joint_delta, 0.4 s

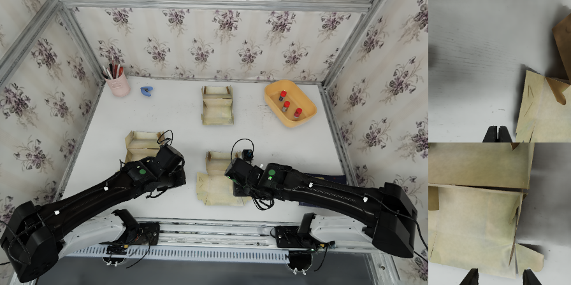R joints 61 75 49 -47 11 58, 152 -82 89, 33 17 -93, 7 -99 -15, 35. L joints -43 61 34 -36 0 -55, 180 135 74, 34 -29 -89, 14 -92 36, 0. Camera -118 15 832, 51 0 -86, 2 -100 1

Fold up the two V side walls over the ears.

R505545503498563523501 L517497436617587513500
